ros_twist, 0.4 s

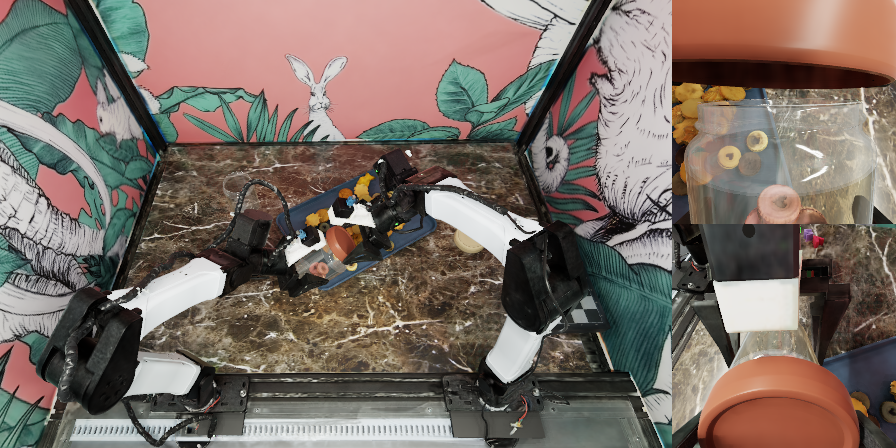R 268 0 181, -19 77 -61, 98 21 -5, 83. L 246 60 124, 21 -81 -55, -96 -27 3, 82. Camera -139 8 871, 55 1 -83, 0 -100 -2

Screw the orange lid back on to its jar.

right_twist: {linear: {x: -0.003, y: 0.014, z: -0.011}, angular: {x: 0.00, y: 0.00, z: -0.01}}
right_gripper: {position: 0.042}
left_twist: {linear: {x: -0.001, y: 0.002, z: -0.002}, angular: {x: 0.01, y: 0.00, z: 0.00}}
left_gripper: {position: 0.041}
